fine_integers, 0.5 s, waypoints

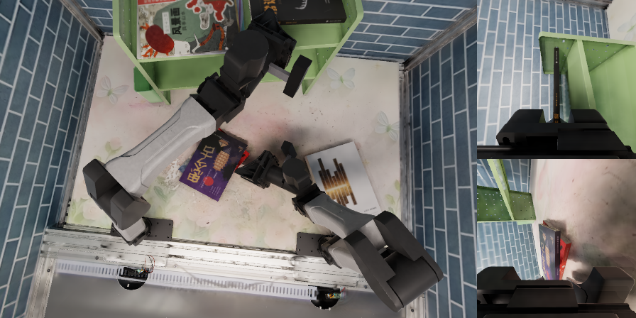R 203 -4 42, 35 83 -44, -18 -40 -90, 49. L 533 -28 325, 88 -46 -13, -14 2 -99, 10. Camera 144 1 756, 15 1 -99, 9 -100 0
20260,-393,4152,-19958,4082,-2443,4859,53301,-2801,32471,-10640,16611,-14951,980

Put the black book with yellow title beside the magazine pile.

20263,-339,4231,-19867,4092,-2429,4992,53357,-3398,31071,-11423,16416,-15117,0
